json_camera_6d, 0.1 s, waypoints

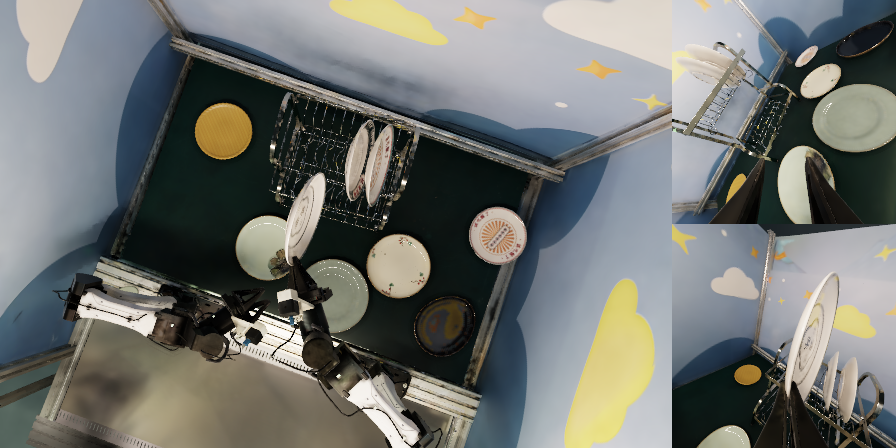R -85 80 959, -29 -96 1, 93 -28 -23, 5. L -190 190 1203, 81 -47 35, 17 76 62, 42. Camera 1457, 0 -7 -100
{"right": {"position": [-0.085, 0.080, 0.959], "rotation": [-0.229, 0.054, -0.972, 0.930, -0.282, -0.235], "gripper": 0.005}, "left": {"position": [-0.190, 0.190, 1.203], "rotation": [0.562, 0.446, -0.697, 0.169, 0.763, 0.624], "gripper": 0.042}}

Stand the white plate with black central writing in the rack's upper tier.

{"right": {"position": [-0.076, 0.035, 0.955], "rotation": [-0.090, -0.034, -0.995, 0.943, -0.326, -0.074], "gripper": 0.000}, "left": {"position": [-0.183, 0.201, 1.225], "rotation": [0.539, 0.614, -0.577, 0.086, 0.641, 0.762], "gripper": 0.042}}
